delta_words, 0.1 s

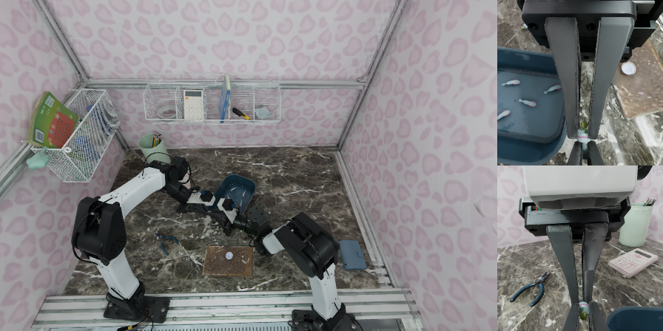R -134 744 398, -94 2 34, 34 4 94, 10. L -162 749 407, 62 76 -19, -29 0 -96, 7. Camera 877, 0 76 64, 100 0 0

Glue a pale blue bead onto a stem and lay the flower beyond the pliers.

R right 0 tipaway 0 close 10 L right 0 tipaway 0 close 7
